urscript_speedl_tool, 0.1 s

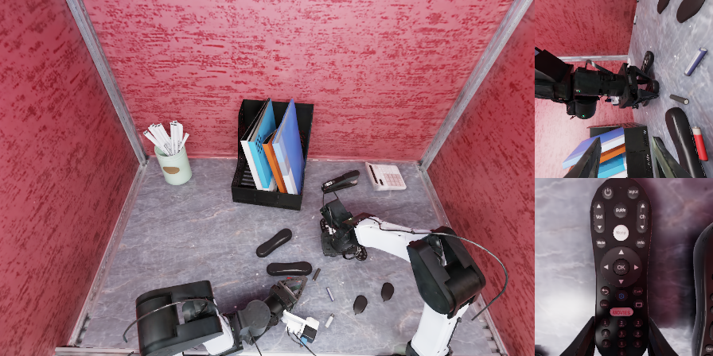R 227 890 454, -2 96 26, 100 0 8, 45. L 101 792 296, 74 13 66, -10 99 -8, 50. Camera 910, 1 76 65, 100 -1 0

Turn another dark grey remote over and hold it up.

speedl(in_tool([0.016, -0.001, -0.020, 0.00, 0.00, 0.00]), a=5) # right
rq_move(255) # right
speedl(in_tool([0.000, 0.000, 0.000, 0.00, 0.00, 0.00]), a=5) # left
rq_move(125) # left
